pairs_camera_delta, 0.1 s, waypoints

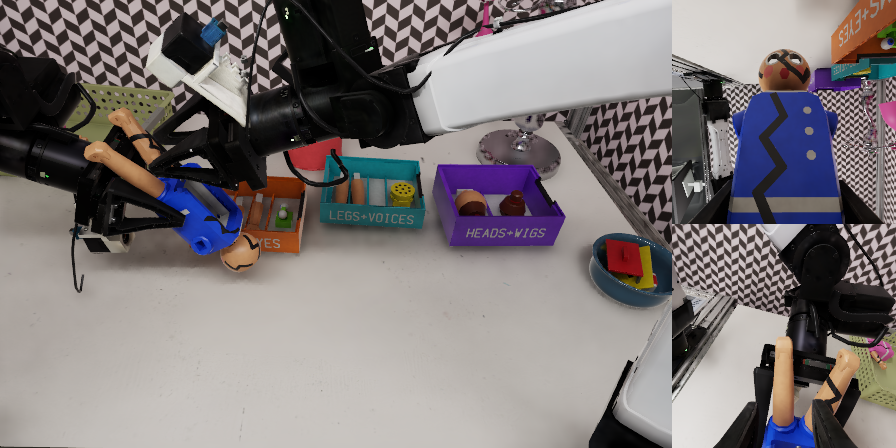R -162 -70 458, -96 23 14, -11 -81 58, 38. L -173 -29 527, 92 30 27, 1 -68 74, 60. Camera 480, 3 -76 -65

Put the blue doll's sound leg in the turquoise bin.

R: position x=-2 y=+1 z=+1 rotation rx=+0.0 ry=+0.7 rz=+0.6 grip=+1 | L: position x=+1 y=+0 z=+1 rotation rx=+0.1 ry=+0.3 rz=+0.0 grip=-41
